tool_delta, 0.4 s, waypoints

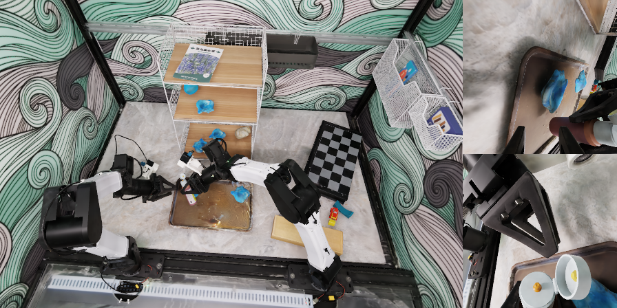R -161 812 395, -84 49 -25, 10 58 81, 28. L -218 834 401, 76 62 22, 59 -79 18, 31. Camera 894, 1 83 56, 100 -1 0

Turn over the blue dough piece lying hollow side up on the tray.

R490475430496507486472 L502501533501500498501
